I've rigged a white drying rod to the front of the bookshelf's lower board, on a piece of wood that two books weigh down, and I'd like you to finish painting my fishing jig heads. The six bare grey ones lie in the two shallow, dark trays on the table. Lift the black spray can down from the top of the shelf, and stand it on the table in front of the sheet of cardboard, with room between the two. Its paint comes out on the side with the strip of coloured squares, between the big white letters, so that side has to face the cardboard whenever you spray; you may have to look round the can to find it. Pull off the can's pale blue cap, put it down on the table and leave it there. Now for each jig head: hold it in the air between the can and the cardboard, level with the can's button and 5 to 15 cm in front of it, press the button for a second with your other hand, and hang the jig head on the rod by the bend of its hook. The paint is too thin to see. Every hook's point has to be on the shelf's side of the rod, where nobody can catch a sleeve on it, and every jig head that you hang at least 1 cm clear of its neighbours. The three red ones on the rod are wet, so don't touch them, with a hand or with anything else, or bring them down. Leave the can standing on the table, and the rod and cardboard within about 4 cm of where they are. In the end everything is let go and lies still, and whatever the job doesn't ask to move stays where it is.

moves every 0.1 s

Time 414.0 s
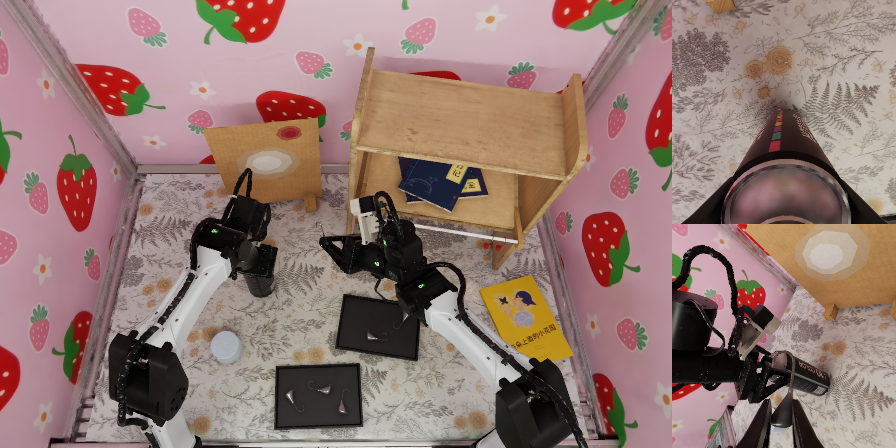C561 R496707353417532545553571547018 L456737352503597526598502481069

L499479491509510496490
L502484499509506496490
L504486503508503496490
L504489503507502497490
L504492504506501497490
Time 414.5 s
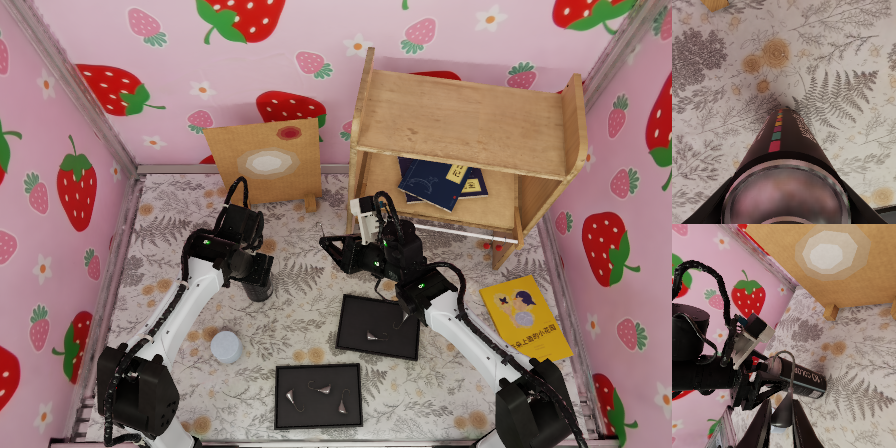C561 R496707353417532545553571547018 L455737349505596528597502476069

L504495504506501497490
L504495504505501497490
L504497503504501497490
L503500502503501498490
L503501501502501498490
